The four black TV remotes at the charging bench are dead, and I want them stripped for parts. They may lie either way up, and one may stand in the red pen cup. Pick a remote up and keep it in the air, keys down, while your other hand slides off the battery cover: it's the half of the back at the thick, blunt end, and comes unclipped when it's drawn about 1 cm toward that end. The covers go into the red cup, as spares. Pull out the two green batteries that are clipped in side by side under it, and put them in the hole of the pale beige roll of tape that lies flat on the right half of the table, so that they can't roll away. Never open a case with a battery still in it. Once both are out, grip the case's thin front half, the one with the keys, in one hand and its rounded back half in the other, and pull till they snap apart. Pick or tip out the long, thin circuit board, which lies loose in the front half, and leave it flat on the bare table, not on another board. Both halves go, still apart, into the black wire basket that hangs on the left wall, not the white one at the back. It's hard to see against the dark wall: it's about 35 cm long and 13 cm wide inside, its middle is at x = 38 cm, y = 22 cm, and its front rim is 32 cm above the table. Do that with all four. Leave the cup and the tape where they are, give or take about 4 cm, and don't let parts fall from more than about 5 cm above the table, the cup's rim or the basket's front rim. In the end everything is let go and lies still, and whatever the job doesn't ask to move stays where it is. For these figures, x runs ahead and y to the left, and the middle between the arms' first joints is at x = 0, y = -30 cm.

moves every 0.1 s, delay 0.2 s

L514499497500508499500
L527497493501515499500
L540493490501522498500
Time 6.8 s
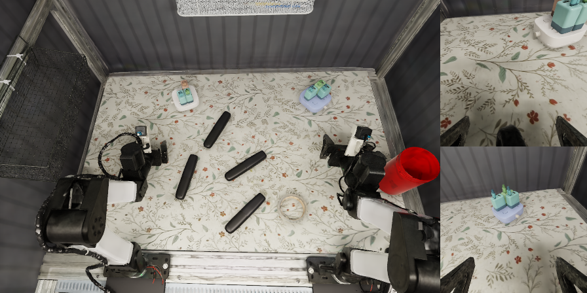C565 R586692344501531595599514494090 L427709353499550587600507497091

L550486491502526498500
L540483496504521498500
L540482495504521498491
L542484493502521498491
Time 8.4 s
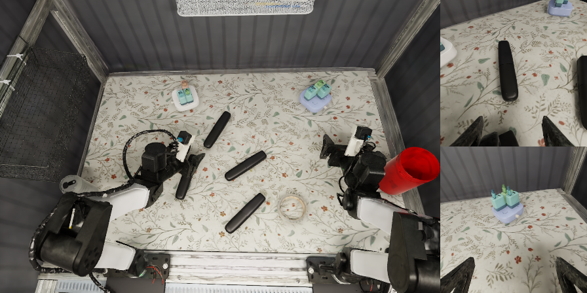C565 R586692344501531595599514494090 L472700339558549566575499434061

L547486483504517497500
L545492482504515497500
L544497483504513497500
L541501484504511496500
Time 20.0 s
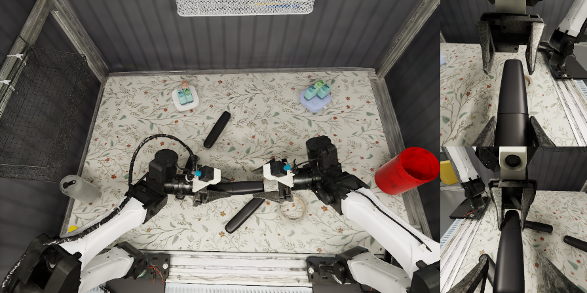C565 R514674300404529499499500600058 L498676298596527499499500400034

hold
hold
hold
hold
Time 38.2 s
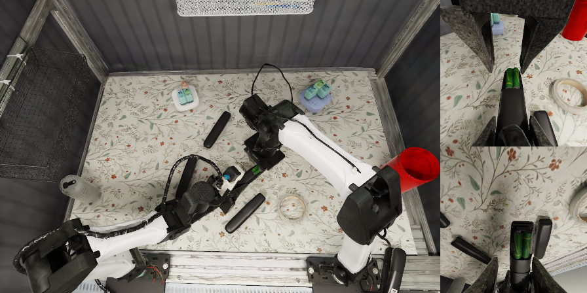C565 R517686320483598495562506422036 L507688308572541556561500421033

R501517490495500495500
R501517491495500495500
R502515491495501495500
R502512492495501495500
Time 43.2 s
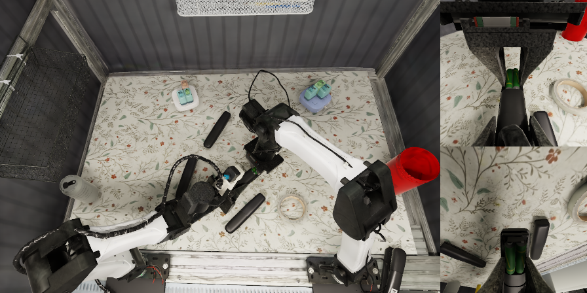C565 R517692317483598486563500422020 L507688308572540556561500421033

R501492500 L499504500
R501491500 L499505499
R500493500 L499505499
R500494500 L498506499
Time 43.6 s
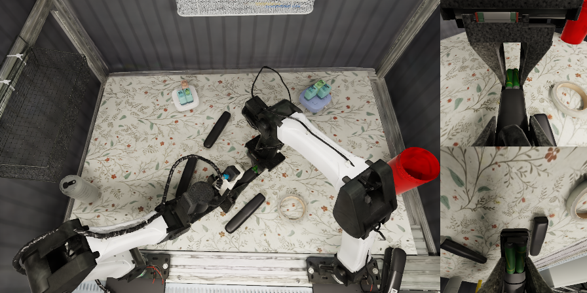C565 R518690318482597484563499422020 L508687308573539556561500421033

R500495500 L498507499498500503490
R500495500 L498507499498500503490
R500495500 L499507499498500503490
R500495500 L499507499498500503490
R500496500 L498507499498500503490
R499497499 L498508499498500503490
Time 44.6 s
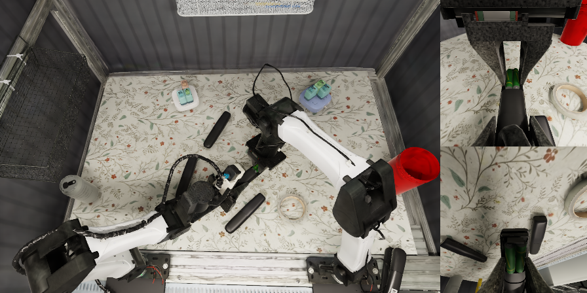C565 R518689318481597483563499422020 L508686308573538556561500421033

R499497499 L498508498
R499498499 L498508499
R499498499 L498508498
R499498499 L498507499
R499498500 L498507499
R499498500 L498505499
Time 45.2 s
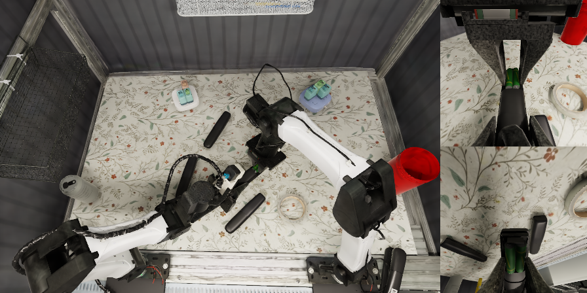C565 R518689318481597483563499422020 L508686308573539556561500421033

hold
R503503500 L506484504505500493490
R503503500 L510473507507500490490
R503503500 L510472508508500490490
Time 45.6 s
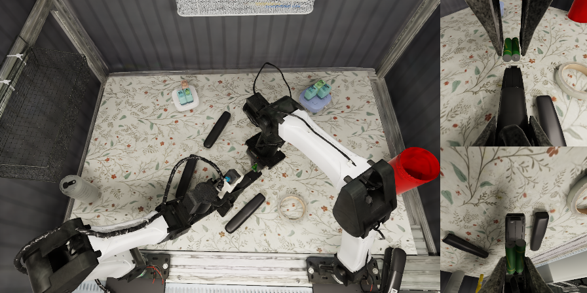C565 R517687318479596483563500422019 L505695306568551553561501421033

R503503500 L510473507507500490490
R503503500 L509475507507500491490
R502503499 L507478506506500492490
R501502500 L506482504505500494490
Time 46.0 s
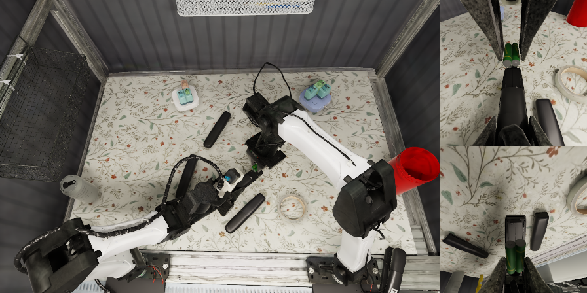C565 R517688318479596483563500422019 L505693307569548554561501421033

R501501500 L504487503503500496490
R500500501 L503491502502500497490
L502494501
L501496501
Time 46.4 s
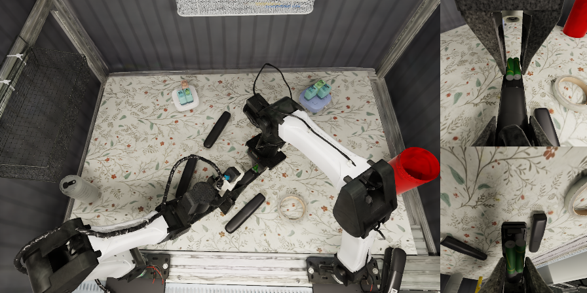C565 R518688317480597483563499422019 L507690308572542555561501421033

L501497500
hold
hold
hold
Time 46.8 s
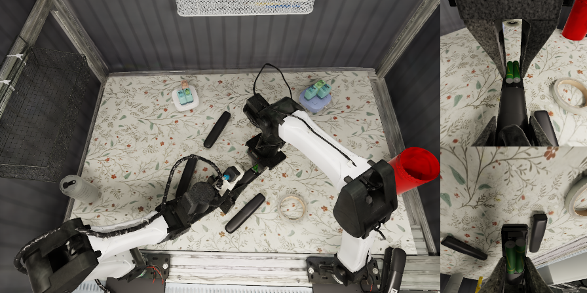C565 R518688317480597483563499422019 L507689308572541556561500421033

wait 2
R501495501
R503489502
R509483508
R515479513
R516483512501496499490 L499503499
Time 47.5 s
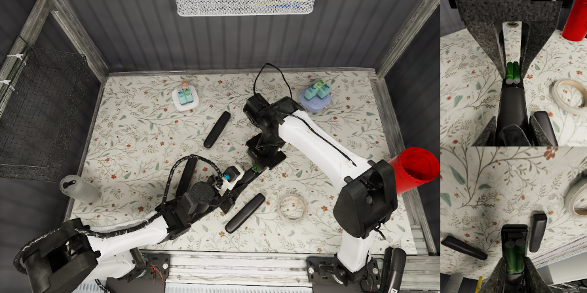C565 R518687318480597484563500422019 L508688308572540556561500421033

R514491505501492498490 L498504499
R514499496501485496490 L498504499
R517502491503480496490 L498504499
R523506485505476496490 L498504499
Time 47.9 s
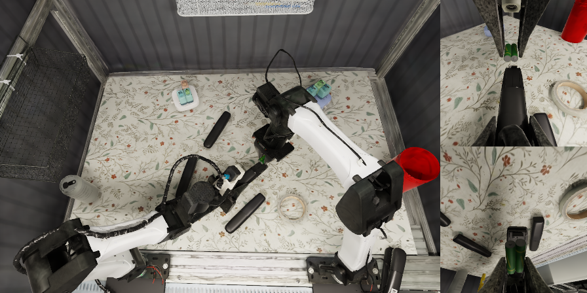C565 R523682322480597486564502423019 L508687308573540556561500421033

R528510478506475496490 L498504499
R528513476508474497490 L498504499
R527516477509474497490 L498504499
R518513486507480498490 L498504499
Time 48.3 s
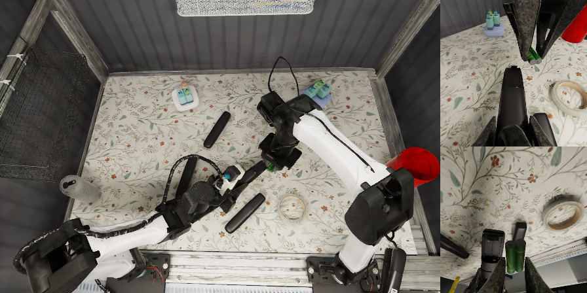C565 R530685314487598485578501438019 L508687308573540556561500421033

R516515487507481499490 L498503499
R517518485508481499490 L498504499
R516519484506483498490 L498503499
R516518483507481498490 L499503500
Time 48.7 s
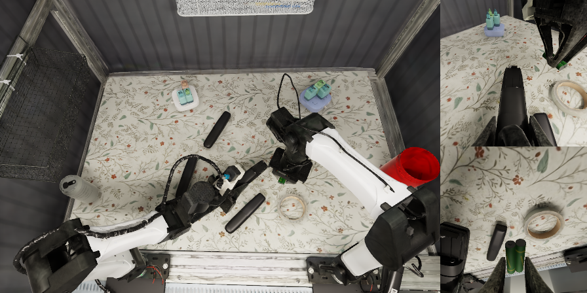C565 R537689306491599488589502454019 L508687308573540556561500421033

R515520484508480499490 L499502500
R513519485506482498490
R513518486507481498490
R511520488508479498490
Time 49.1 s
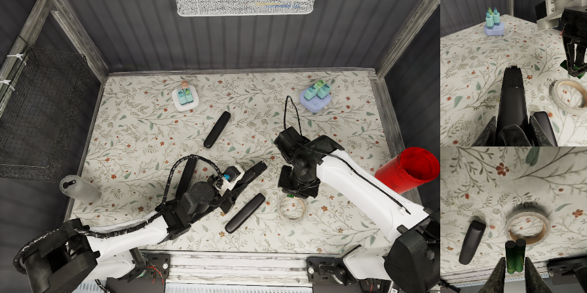C565 R544695297495600492595502469019 L507688308572540556561500421033

R511522487507478497490
R509519491507479497490
R503514500507482498490
R501512502506485498490
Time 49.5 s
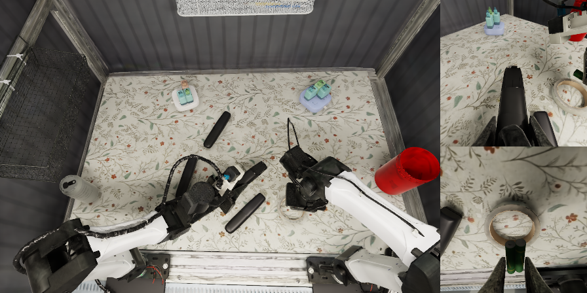C565 R549701289499600497599501490019 L507688308572541556561500421033

R499508504504488498490
R499506504503491499490
R499513504502494499490
R499520503501496499490
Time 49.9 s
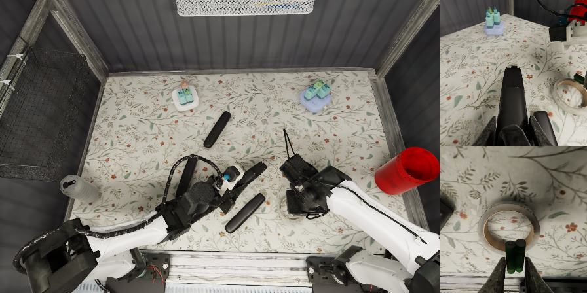C565 R550704289500600501600500502019 L507688308572541556561500421033

R499519503501497499490
R498519504
R498519505
R498519504
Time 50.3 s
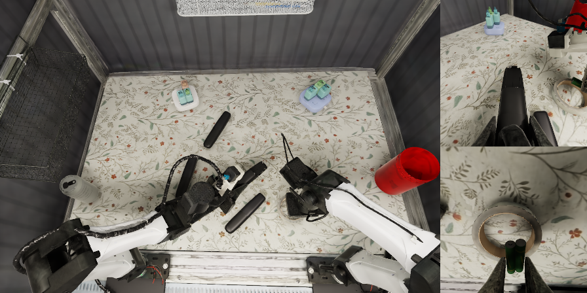C565 R550708289499600502600501504019 L507688308572541556561500421033

R499517503
R499515503
R499514503
R499513502
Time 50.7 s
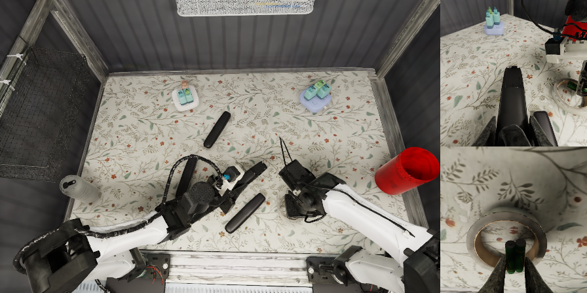C565 R550712289499600503600501504019 L507688308572541556561500421033

R500513502
R500513502
R500511501
R500509501
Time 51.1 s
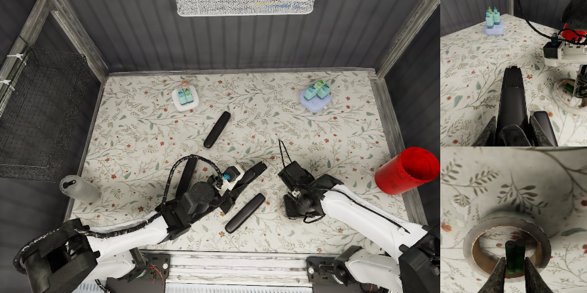C565 R549714289499600504600501504019 L507688308572541556561500421033

R501507501
R501506500
R501506500498499498490
R501506500498499497490
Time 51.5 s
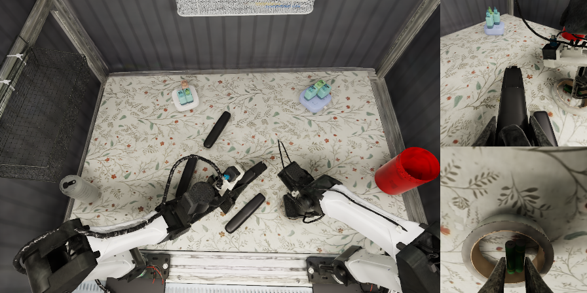C565 R549715290498600504600502504019 L507688308572541556561500421033

R501505500
R500502501
hold
hold
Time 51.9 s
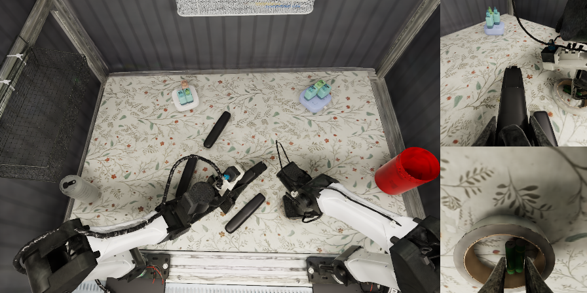C565 R550717289501600502600499505019 L507688308572541556561500421033

hold
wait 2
R499499501500500501514 L496490497502506497490
R499499501500500501511 L492480495504512493490
R499488501500500501509 L490471492506517490490
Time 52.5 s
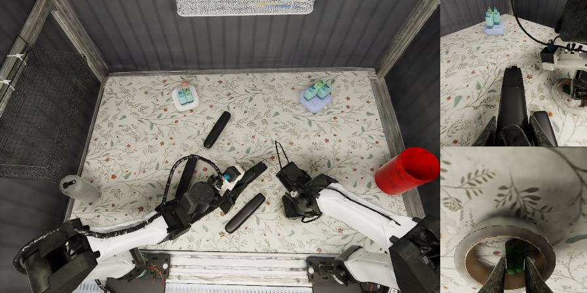C565 R550717289501600502600499505019 L507688308573541555560500420033

R499477501 L491464492508520488490
R499469500 L495462488509523487490
R501466498 L496461485509524487490
R503475494501498502500 L496460484510525486490
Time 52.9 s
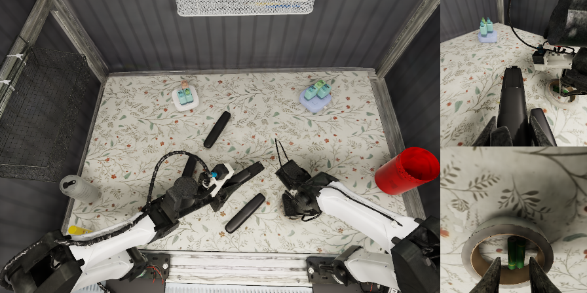C565 R549714291500600503600500506029 L502682307582533547551496414033

R504484492502496504500 L495459482510526486490
R502488493505492508500 L495460482511526486490
R499488494508488512500 L494460480511526486490
R496488495510485515500 L495461481511524486490
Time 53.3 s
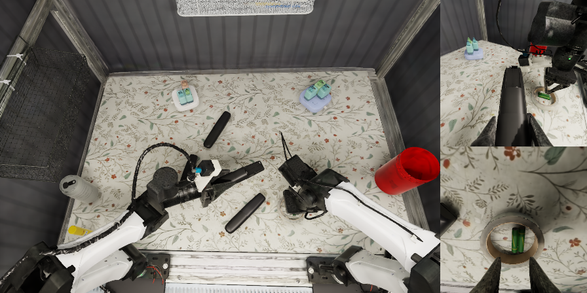C565 R548706292497600508600503508029 L499673306593520532533494406033

R491486498511484517500 L495463482510523487490
R486483501513483518500 L497468485509519489490
R482482502513482518500 L498474488507516492490
R479480503513482519505 L499478492506512494490
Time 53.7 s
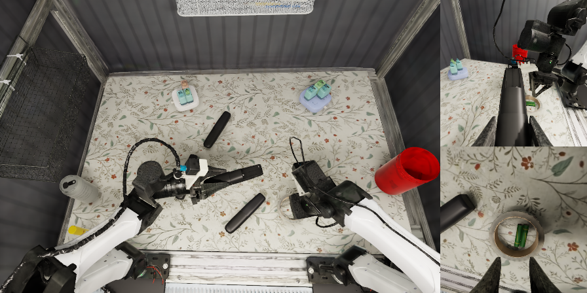C565 R548701291483597518597513522029 L496664302599506514514497401033

R477479504514482519505 L499481495505509495490
R475477504514482520507 L500484499504505496490
R473475504515481520500 L500488502503503497490
R471472505515481520505 L500490504502501498490
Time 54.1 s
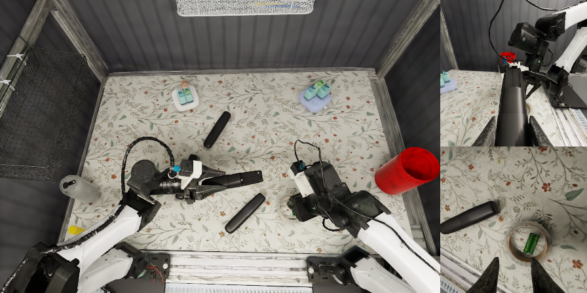C565 R544695292465590527589523539034 L495660299600500503503500400033

R470471505516481521500 L500492505
R469470505516481521506 L500493506
R469469506517481522500 L500493506
R468467506517481522506 L501494505
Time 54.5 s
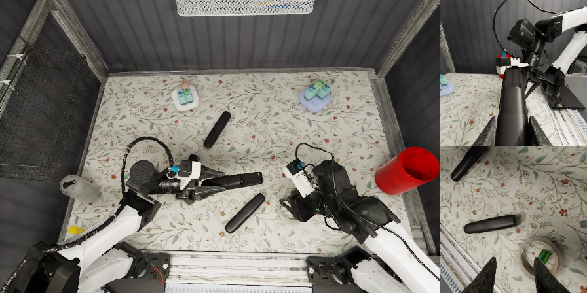C565 R538688294447579531577530556041 L495659298600499501501500400033

R468466506518481522500 L501496503
R468464505519480523505
R468464504519480523500
R469465504519480523506
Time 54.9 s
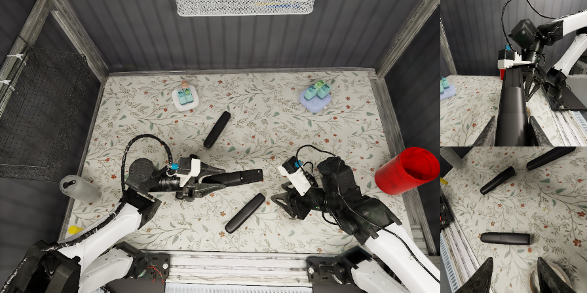C565 R530681296430564532562533571048 L495657299600498501501502400033

R470465503519480523500
R472466503519480523505
R473465502520481523500
R475466500520481523500
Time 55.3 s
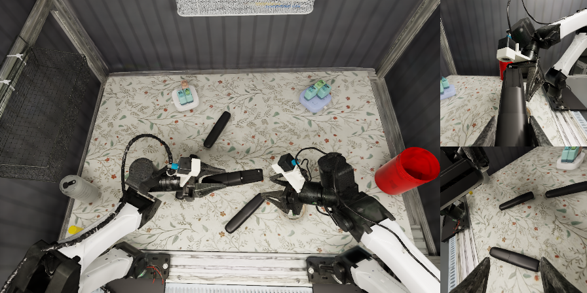C565 R522674298416547527544531584055 L495657299600498501501502400033

R477467499521480523500
R479468497521480523500
R481469496521480523500
R485472494520482522500
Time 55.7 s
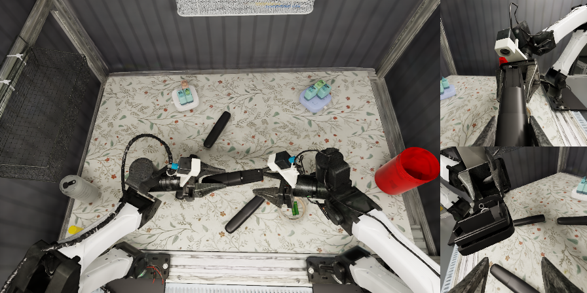C565 R515669300406528518526524594057 L495657299600498501501502400033

R489473492519483521500
R493476491517485518500
R496478490515488515500
R499481490513490512500
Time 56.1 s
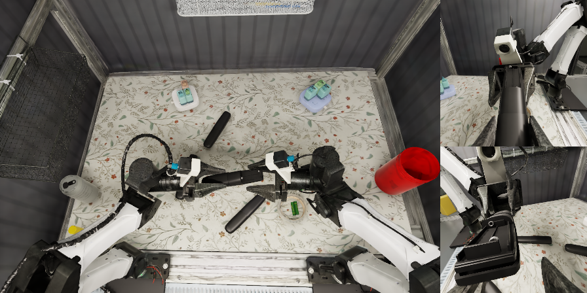C565 R509666302401508506507512599057 L495657299600498501501502400033

R501485490510492509500
R497487491507495506500
R493489491504496504500
R493491492502497503500
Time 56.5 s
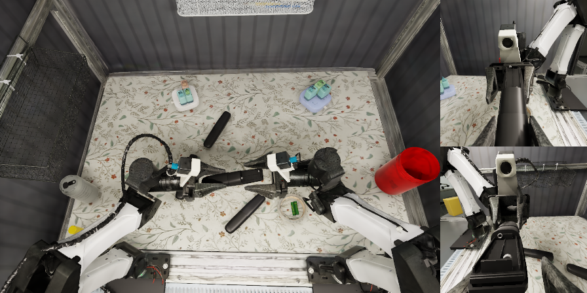C565 R508663302400501500500504600057 L495657299600498501501502400033

R492491495501498502500
R493490499
R492489500502501502500
R494490501
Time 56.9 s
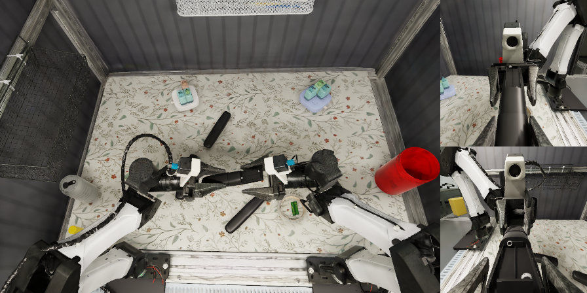C565 R505662299400499496496502600057 L495657299600498501501502400033

R495492502
R495492502
R495492502
R495492501
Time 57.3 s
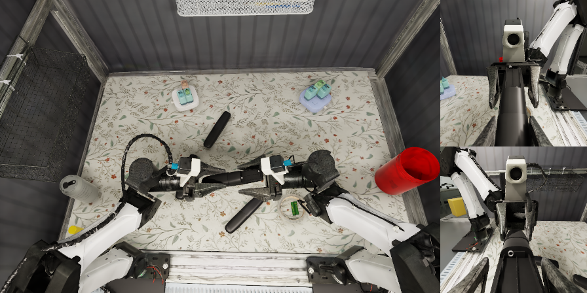C565 R503661299400499497497502600057 L495657299600498501501502400033

R497493501
R498493502
R499493502
R499493501
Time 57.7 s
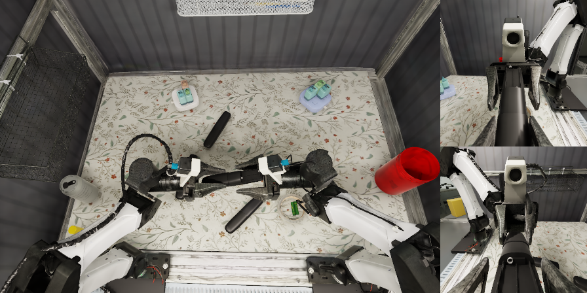C565 R502660299400499497497502600057 L495657299600498501501502400033

R499493501
R499493501
R500494500
R500495500
R500497500
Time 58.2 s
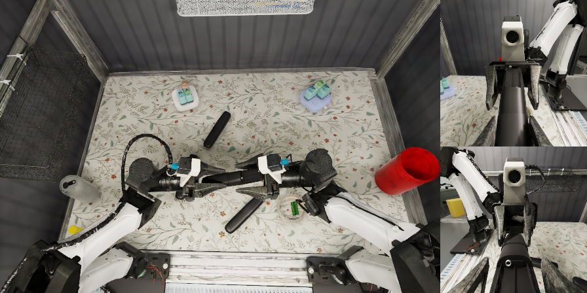C565 R502660299400499497497502600057 L495657299600498501501502400033

R500497499
R500497500
R500497500
R501497500
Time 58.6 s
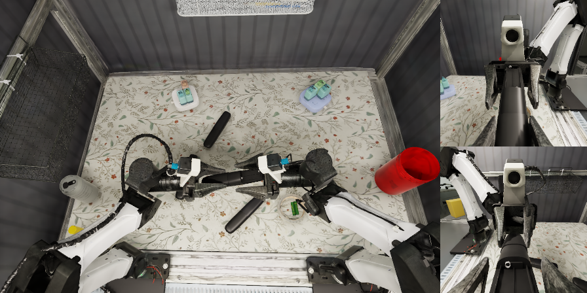C565 R502659300400499497497502600057 L495657299600498501501502400033

hold
hold
hold
R501501499500500501500
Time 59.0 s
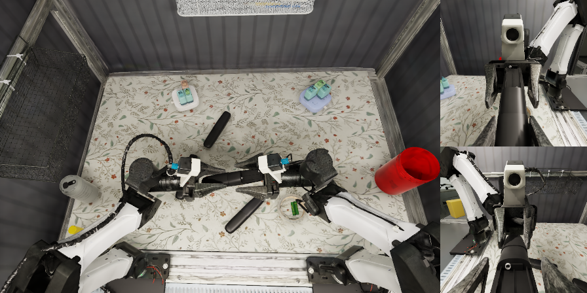C565 R502659300400498497497501600057 L495657299600498501501502400033

R501502499
R501504500500500502500
R501508500
R501510500
R502512498
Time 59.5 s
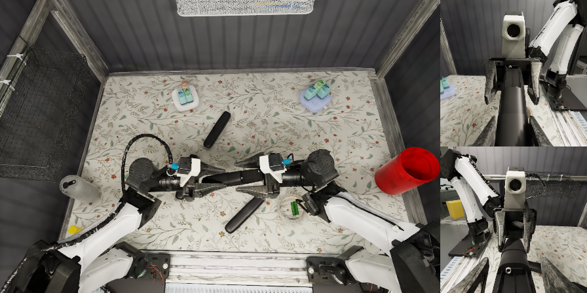C565 R502657300400496497497499600057 L495657299600498501501502400033

R502512498497500499500
R502513498496500498500
R502514498496500498500
R502515498496500497500
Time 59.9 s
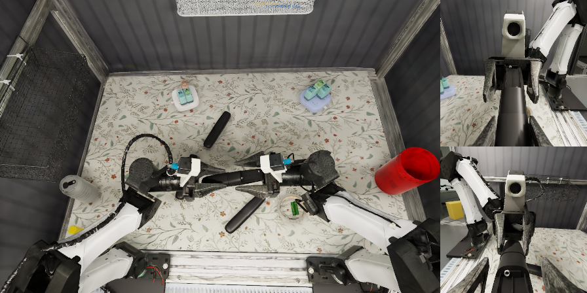C565 R502656300400494497497497600057 L495657299600498501501502400033

R501513499496500498500
R500508499
R500504500
hold
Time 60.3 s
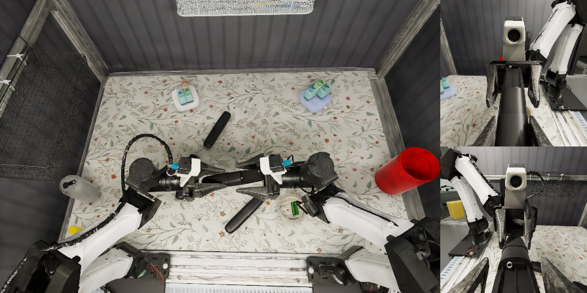C565 R502659299400495497497500600057 L495657299600498501501502400033

hold
R500499500501500500460
R500499499501500500460
R500499500501500500462
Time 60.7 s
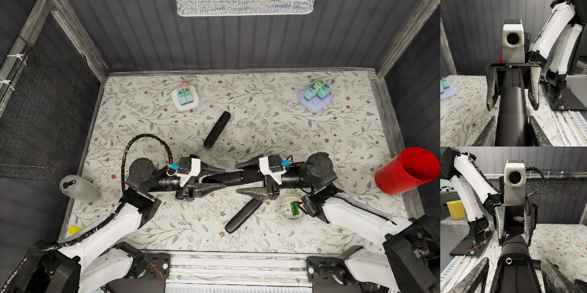C565 R502660299400496497497501600048 L495657299600498501501502400033

R500499500501500500465
R500499500501500500465
R500499499501500500465
hold
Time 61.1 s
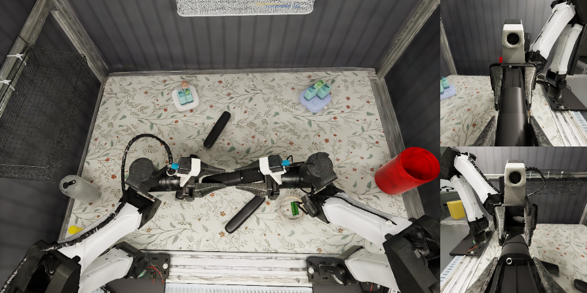C565 R502660299400496497497501600035 L495657299600498501501502400033

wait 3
R501501500 L499499500
R501503500 L499497500
R501504500 L499495500
R501506500 L498493500
R501508500 L498491500
R501510500 L497490500
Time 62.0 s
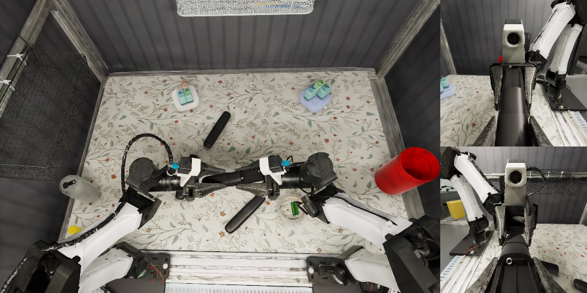C565 R502660299400496497497501600035 L495657299600498501501501400033

R501510500 L497491500
R501510501 L497491500
R501509501 L497491500503499499490
R501510501 L497491500503499499490
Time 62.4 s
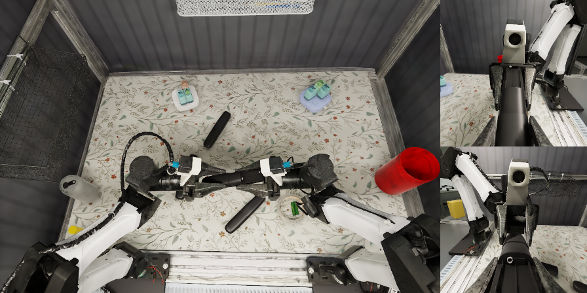C565 R502660299400495497497499600035 L495657299600499500500499400033

R501510501497500499490 L497492501503499499490
R501510502497501498490 L498494501503499499490
hold
R500495501 L501505499
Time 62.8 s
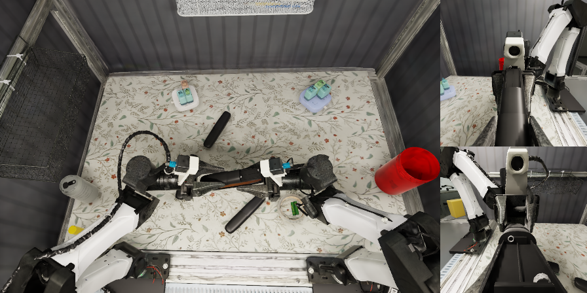C565 R503663299400496497497501600035 L495654299600498501501502400033

R500495501 L501505499
R500495501 L501505499
R500495501 L501505499
R500495501 L501505499
R500495501 L501505499
R499495501 L500504499
R499496501 L500504499
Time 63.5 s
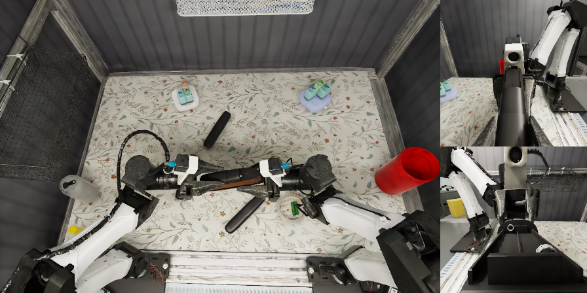C565 R503664299400497497497502600035 L495654300600498501501502400033

R499497501 L500503499
R499497501 L500502500
R499498500
hold
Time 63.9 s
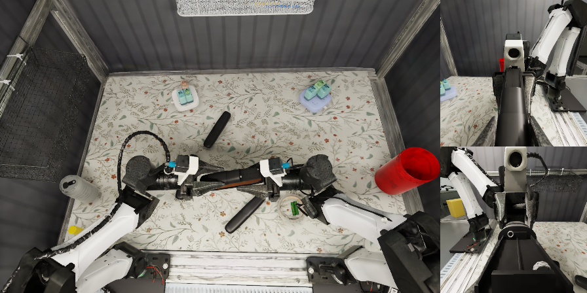C565 R503663299400497497497502600035 L495654300600498501501502400033

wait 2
R504499500 L492501499
R508499500 L485503499
R517498500 L473502498
R524500499 L464498495
R522504497495498498490 L469494492500500501490
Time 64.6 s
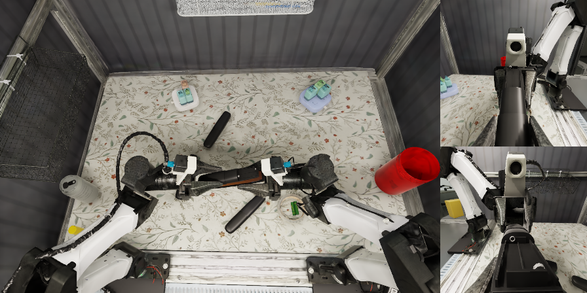C565 R504662300400496499499500600035 L492656301600499503503501400033

R517510494489497497490 L478493490499498502490
R515521497480496495490 L479494493496493504490
R518530503474497493490 L474497500493486506490
R520540510471498492490 L468497509490482508490
